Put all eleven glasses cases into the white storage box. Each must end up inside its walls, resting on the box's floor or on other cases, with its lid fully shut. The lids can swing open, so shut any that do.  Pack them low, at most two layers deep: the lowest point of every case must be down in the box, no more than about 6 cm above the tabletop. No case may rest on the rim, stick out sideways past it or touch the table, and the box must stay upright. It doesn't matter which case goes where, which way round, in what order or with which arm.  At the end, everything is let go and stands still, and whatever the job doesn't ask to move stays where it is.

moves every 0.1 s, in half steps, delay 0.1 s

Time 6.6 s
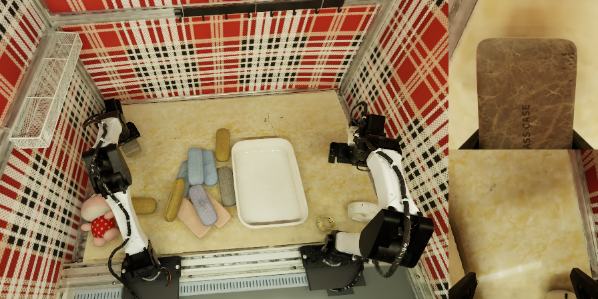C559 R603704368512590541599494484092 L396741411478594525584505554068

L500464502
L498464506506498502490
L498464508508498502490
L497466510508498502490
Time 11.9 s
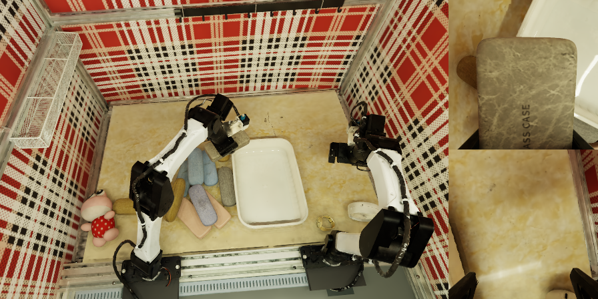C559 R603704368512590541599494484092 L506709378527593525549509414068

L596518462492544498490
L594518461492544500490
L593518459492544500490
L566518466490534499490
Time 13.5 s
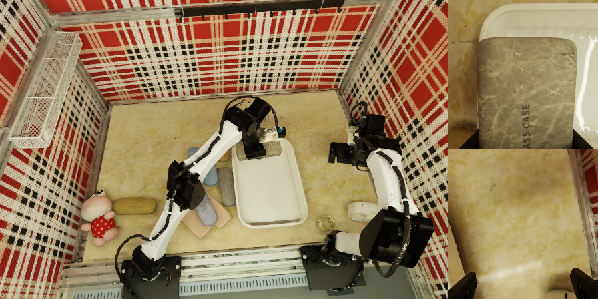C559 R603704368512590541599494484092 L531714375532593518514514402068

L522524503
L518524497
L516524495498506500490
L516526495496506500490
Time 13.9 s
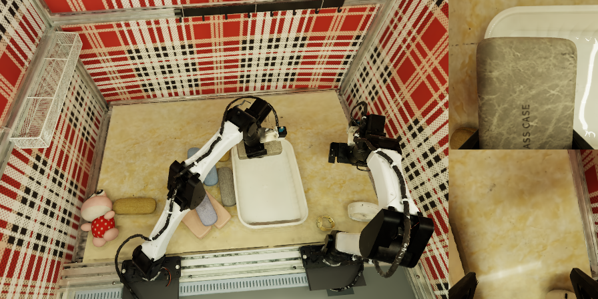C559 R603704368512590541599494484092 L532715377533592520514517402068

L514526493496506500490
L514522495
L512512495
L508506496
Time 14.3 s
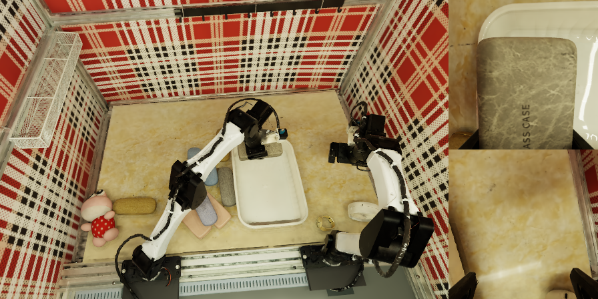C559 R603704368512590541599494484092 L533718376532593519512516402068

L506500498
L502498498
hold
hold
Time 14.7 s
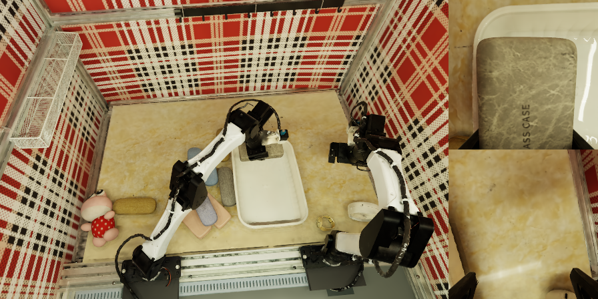C559 R603704368512590541599494484092 L534718376533593518511515402068

hold
hold
hold
L498496500
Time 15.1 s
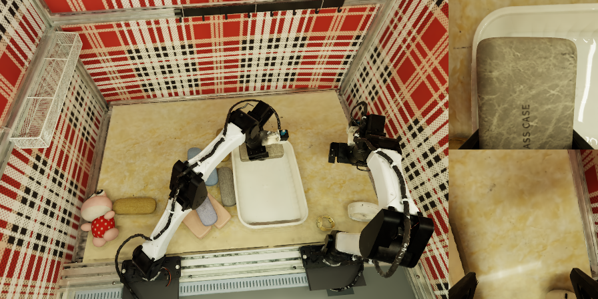C559 R603704368512590541599494484092 L534719376533593518511515402068

L498492502
L498492502
L500492502
L509516517516498501490
L520540531530498504490
L520538531530498504490
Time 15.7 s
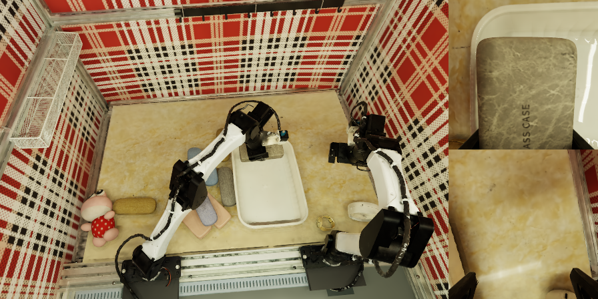C559 R603704368512590541599494484092 L534722376532593518511515402068

L528526542542500500490
L531514552554500495490
L521530551550498495490
L517532551546498495490
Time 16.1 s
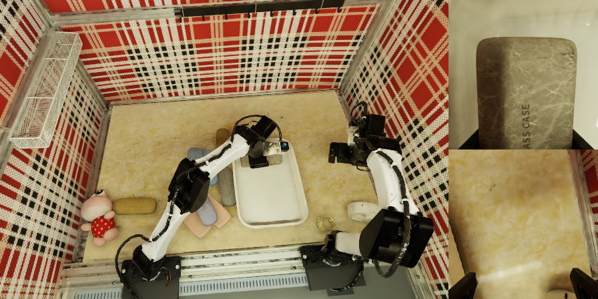C559 R603704368512590541599494484092 L535736377528592528508527404068

L515508551539498490490
L509490547531496490490
L508476535523496491490
L503478524516496495490
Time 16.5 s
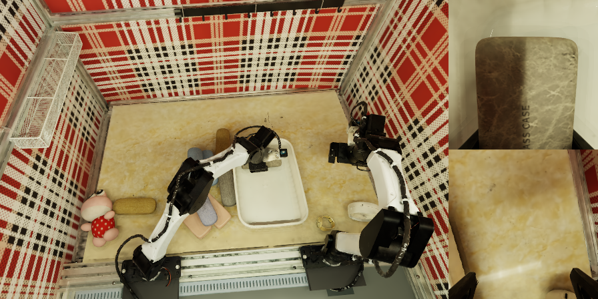C559 R603704368512590541599494484092 L537744381530588538508537407068

L501478518514496497514
L499478516512496497508
L499480516512496497507
L497480514510498499500
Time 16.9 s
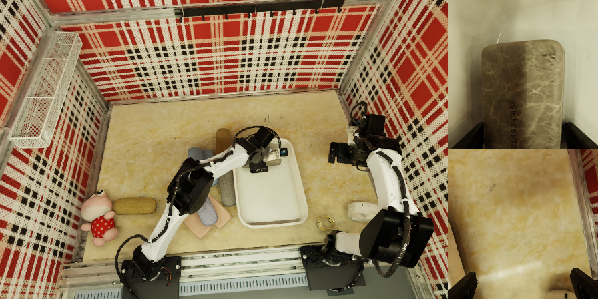C559 R603704368512590541599494484092 L537744382531586541509540409077

L493480512508498500500
L495480510506498500500
L496482506
L498462492
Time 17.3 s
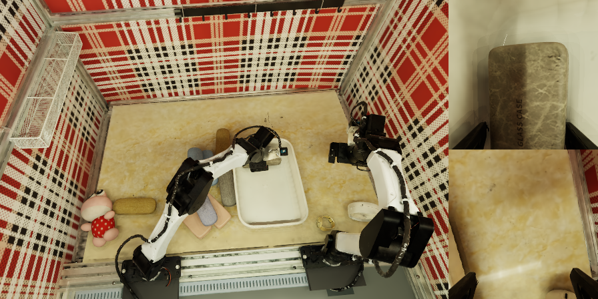C559 R603704368512590541599494484092 L537742383531585543509542410076

L499440480
L493422478500494500500
L489414475496492502500
L476422473492480502500
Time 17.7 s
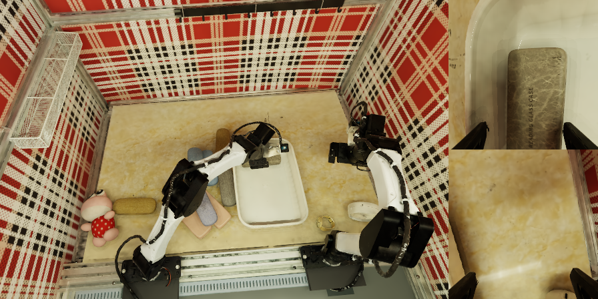C559 R603704368512590541599494484092 L537733383531583546511545411076

L462430472486470501500
L440448468482458501500
L430458468480450499500
L422472469480444497500
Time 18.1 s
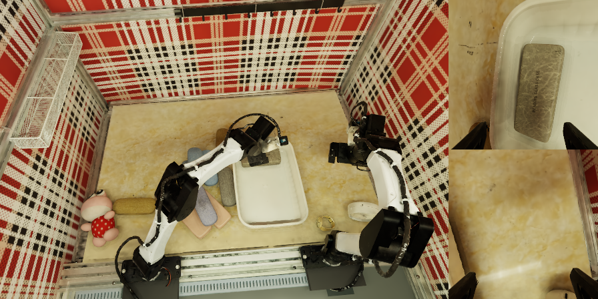C559 R603704368512590541599494484092 L532720380527584547522542412076

L416490469478440499500
L412508471476440499505
L409518477476438499505
L405522478478436497505
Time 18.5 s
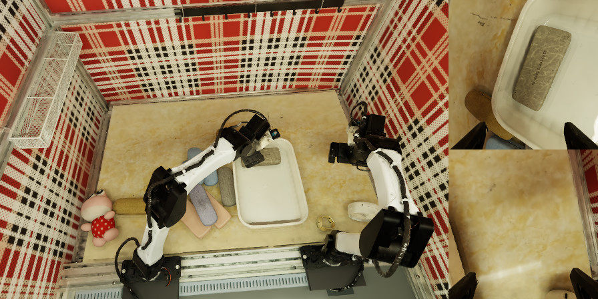C559 R603704368512590541599494484092 L524714375518586548545536418079

L407518479480436495500
L411514477482436493500
L413510479484436491500
L413512481484436491500
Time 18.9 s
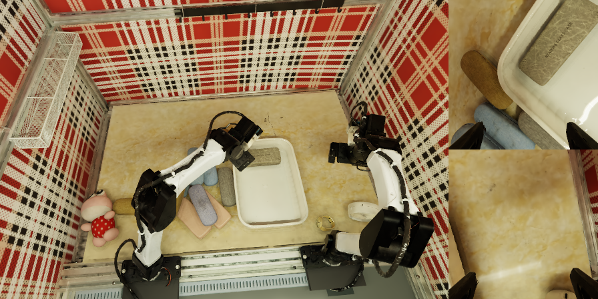C559 R603704368512590541599494484092 L512714372508589545568528432082

L413514479484436491500
L413516479486438491505
L413516477486438491505
L415514477486438491500
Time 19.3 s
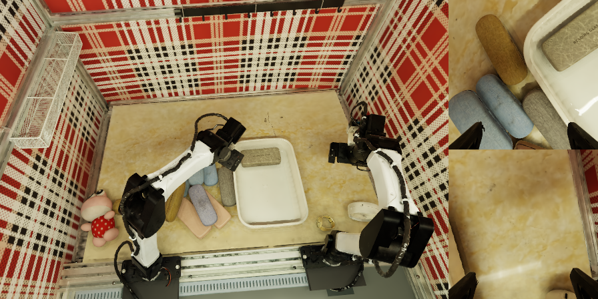C559 R603704368512590541599494484092 L501714370502591542586520453086

L415514479489438489500
L415514477489438489500
L413516475489438489500
L421514477491440489505
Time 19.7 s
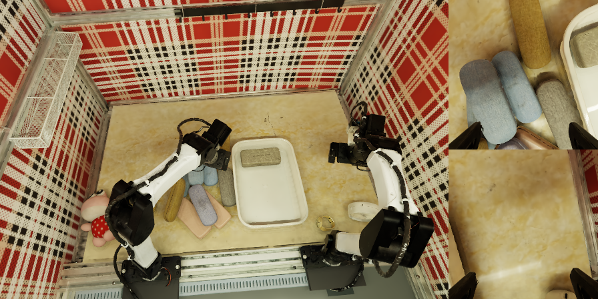C559 R603704368512590541599494484092 L490713368497592540597512479087

L429516480490446491505
L441516481492454494500
L459518486492468498500
L469526490492478502500
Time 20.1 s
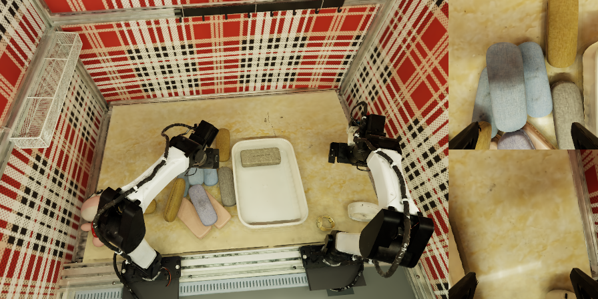C559 R603704368512590541599494484092 L481712367494592538600506502091

L476532497492484502500
L476536499492486504500
L478534501494486502500
L482532503494488502500
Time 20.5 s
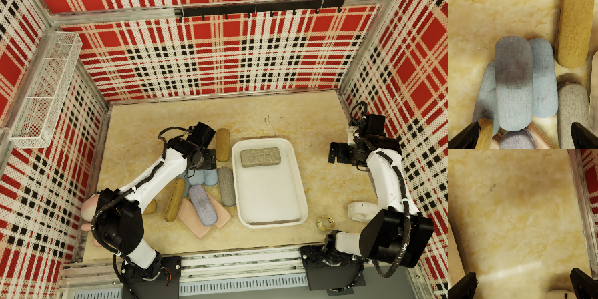C559 R603704368512590541599494484092 L478715367493593536600505508091

L482532503494488502500
L484532505494488502500
L486530503494490502500
L488528501494492504500
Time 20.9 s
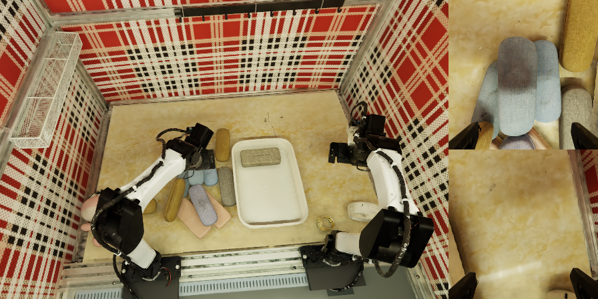C559 R603704368512590541599494484092 L477716368492593537599504511091

L488526499492494504500
L488524497492494504500
L488524495492494506500
L490524495492494506500
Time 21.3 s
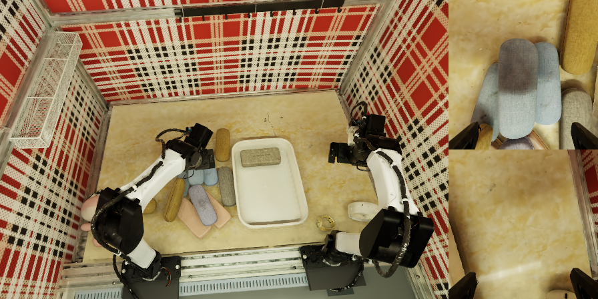C559 R603704368512590541599494484092 L477717368493592537599503512091

L490524495492496506500
L490522495492496506500
L492516496494498504500
L494508496
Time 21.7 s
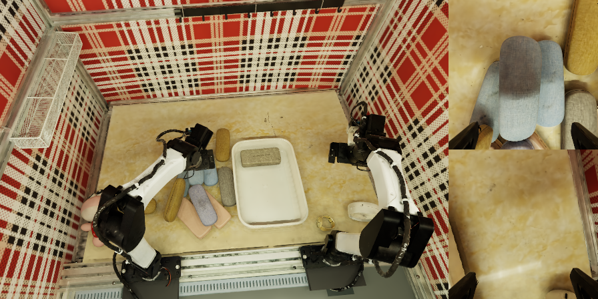C559 R603704368512590541599494484092 L476719368491593535599504514091

L496502496
L498502498
hold
hold
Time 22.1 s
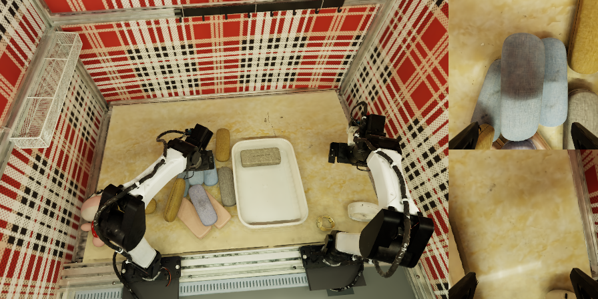C559 R603704368512590541599494484092 L475720368490594534599505514091

hold
L497512518500502502500
L494522538500506502500
L493536548500508500494
L499538552504510498494
L510536543508510494500
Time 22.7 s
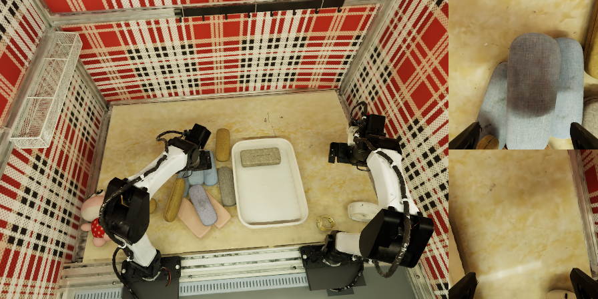C559 R603704368512590541599494484092 L472726370487595530598509515088

L518540531508510492500
L517542515506510492500
L514538509506508492500
L514520509506506492489
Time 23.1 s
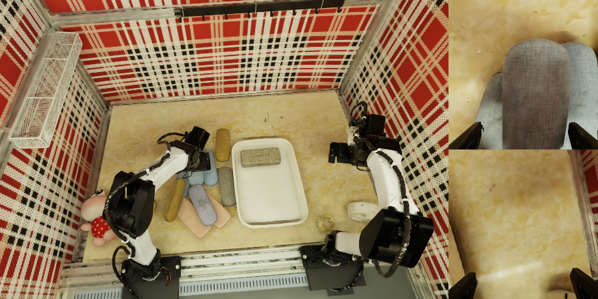C559 R603704368512590541599494484092 L471733372487594531599509513086

L517504513506506492489
L517494517506506492494
L515496513504506494500
L515496511504506494500
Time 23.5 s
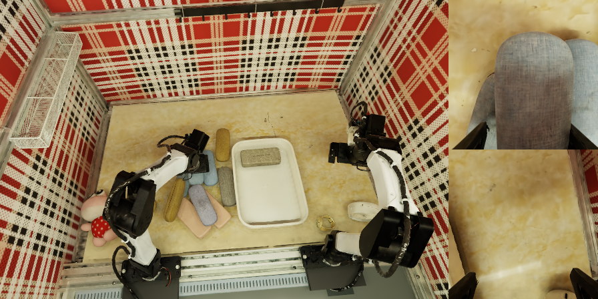C559 R603704368512590541599494484092 L471735373488594532599508513075

L513496511504504494500
L512496509504504496488
L510498505502504496488
L506498502500502498494
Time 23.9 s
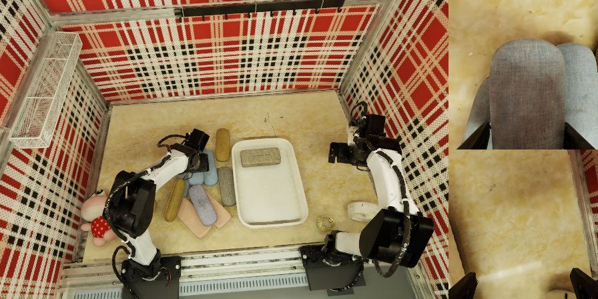C559 R603704368512590541599494484092 L473735374490594534599506512067

hold
hold
hold
L500496500500500500460
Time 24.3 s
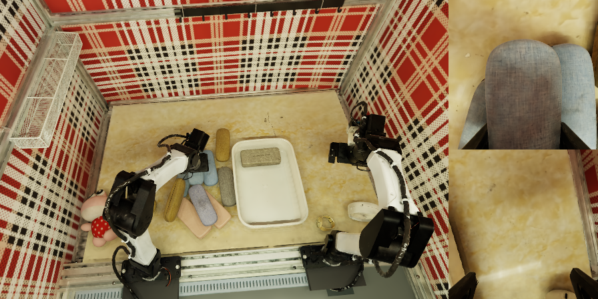C559 R603704368512590541599494484092 L473735374491594534599505511064

L500492500500500500460
L500464500500500500460
L500434500500500500460
L502436502502500500460
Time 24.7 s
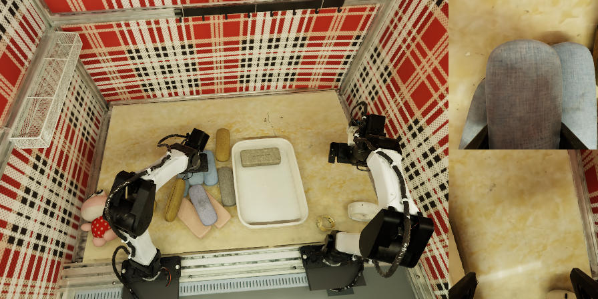C559 R603704368512590541599494484092 L473734373491594533599506511061

L502450502
L498468496
L498472494
L500470500
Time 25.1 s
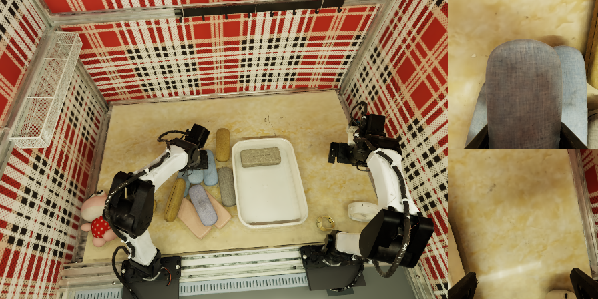C559 R603704368512590541599494484092 L473731374490594532599507511061

L502470502506500498490
L502472504506500498490
L502476506506500498490
L502486504
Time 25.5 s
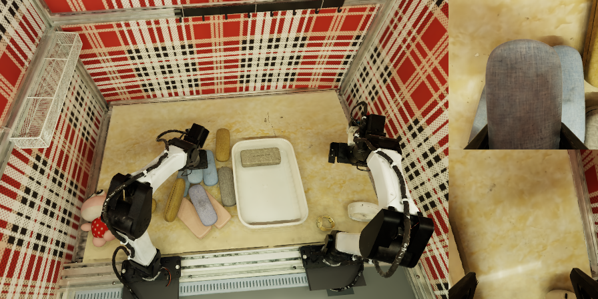C559 R603704368512590541599494484092 L473728373491594533599506511061

L500496502
hold
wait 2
L502476500
L506448498500504500490
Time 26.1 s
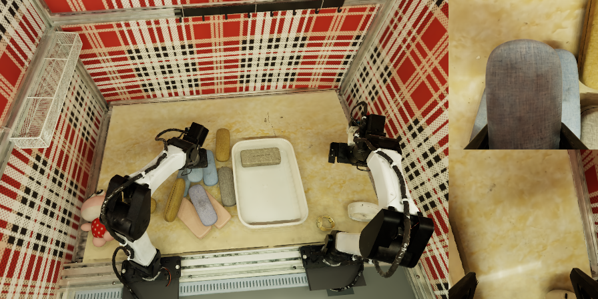C559 R603704368512590541599494484092 L473726374491594534599505511061

L519430491500512500490
L529424480500520500490
L548442463498532502490
L561462453494540504490
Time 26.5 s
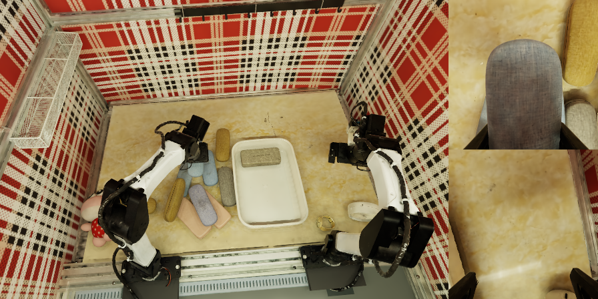C559 R603704368512590541599494484092 L476715374493593537600505506061

L569484448492546504490
L573496448494550502490
L575500450496552502490
L579500452496552500490
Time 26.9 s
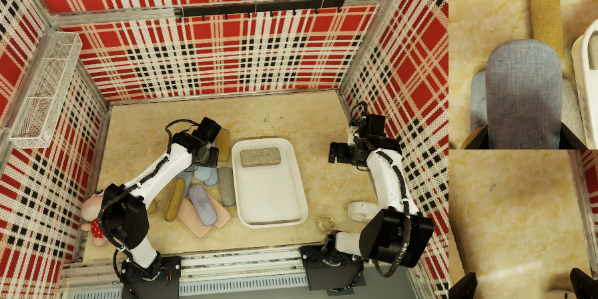C559 R603704368512590541599494484092 L486712367500593536598507484061

L579504452496554500490
L581504455496554500490
L581504455498554498490
L583504457498554498490
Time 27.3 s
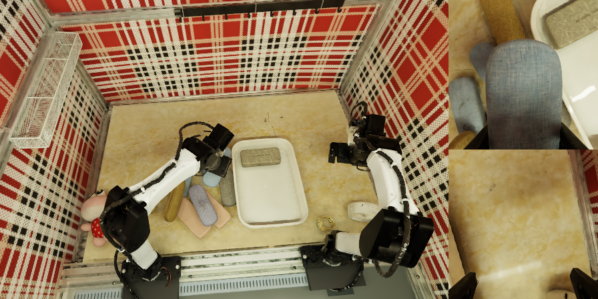C559 R603704368512590541599494484092 L497711359508593535591507459061

L585506457498554498490
L588506461498554498490
L590512461498554500490
L589520459496554502490
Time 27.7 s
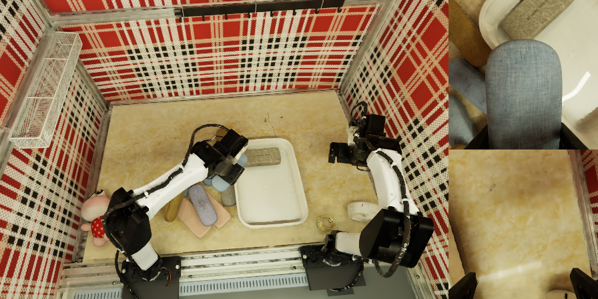C559 R603704368512590541599494484092 L508709352517593533577508437061

L587524457494554502490
L585524455494554502490
L585522455494554502490
L585522451494556502490
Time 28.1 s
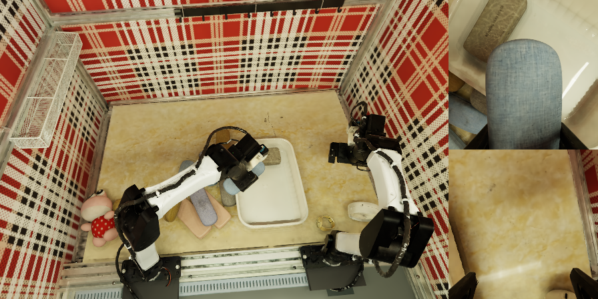C559 R603704368512590541599494484092 L520709345525593528559509420061

L585522451494556502490
L583524449494556502490
L558524461494540504490
L552526463492538504490
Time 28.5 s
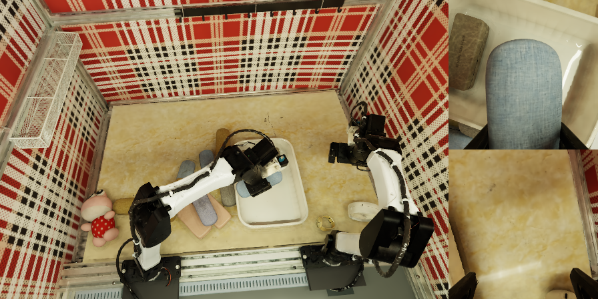C559 R603704368512590541599494484092 L531709339531592522536510407061

L546526465492534504490
L550526465492534502490
L540528466490528501490
L528538470486520501490
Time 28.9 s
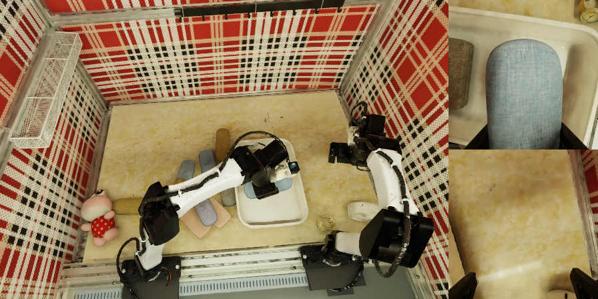C559 R603704368512590541599494484092 L537709336533593518522510403061

L520544473484514501490
L517546475482510501490
L515548477482510501490
L515550477480510501490
